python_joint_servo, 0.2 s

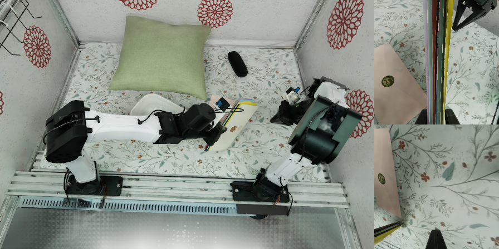R joints -31 94 64 -68 -29 -20, 257 -364 89, 16 47 -87, -19 -85 -50, 0. L joints -71 99 65 -3 -8 -18, 183 -151 151, 39 -71 -59, -80 -58 16, 16. Camera -191 -43 839, 49 2 -87, 4 -100 0
right.servo_j([-0.548, 1.648, 1.117, -1.192, -0.511, -0.350])
right.gripper.move(0.000)
left.servo_j([-1.232, 1.724, 1.136, -0.059, -0.136, -0.310])
left.gripper.move(0.016)

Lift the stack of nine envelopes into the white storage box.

left.servo_j([-1.240, 1.675, 0.870, 0.422, -0.100, -0.168])
left.gripper.move(0.000)
